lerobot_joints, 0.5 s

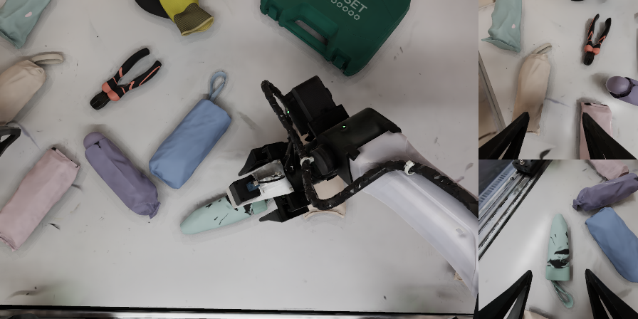R joints 30 107 69 -45 -41 -79, 243 -31 80, -27 61 -75, 92 40 -1, 77. L joints 28 96 62 -37 27 52, 353 407 99, 49 -26 -83, -48 -88 0, 75. Camera 160 -4 737, 21 0 -98, 1 -100 0
{"right_j1.pos": 30.5, "right_j2.pos": 107.0, "right_j3.pos": 68.9, "right_j4.pos": -45.2, "right_j5.pos": -41.1, "right_j6.pos": -79.3, "right_grip.pos": 79, "left_j1.pos": 27.8, "left_j2.pos": 95.7, "left_j3.pos": 61.8, "left_j4.pos": -37.0, "left_j5.pos": 26.6, "left_j6.pos": 51.8, "left_grip.pos": 77}

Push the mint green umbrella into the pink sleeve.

{"right_j1.pos": 30.5, "right_j2.pos": 107.0, "right_j3.pos": 68.9, "right_j4.pos": -45.2, "right_j5.pos": -41.1, "right_j6.pos": -79.3, "right_grip.pos": 79, "left_j1.pos": 34.1, "left_j2.pos": 83.8, "left_j3.pos": 49.4, "left_j4.pos": -41.6, "left_j5.pos": 30.0, "left_j6.pos": 61.4, "left_grip.pos": 78}
